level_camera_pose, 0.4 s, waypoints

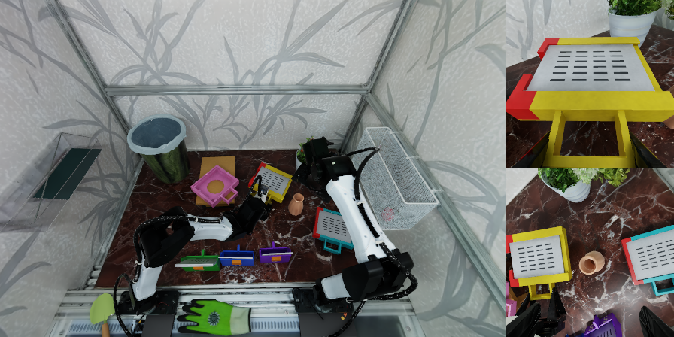R 208 624 435, 9 90 43, 79 20 -58, 91. L 39 785 482, 34 40 85, 90 12 -42, 64. Camera 893, 0 77 64, 100 0 0
R552656359509590543579520442091 L510696371534540585590512458064

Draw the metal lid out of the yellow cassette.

R552656359509590543579520443091 L515677362549532581579523444050
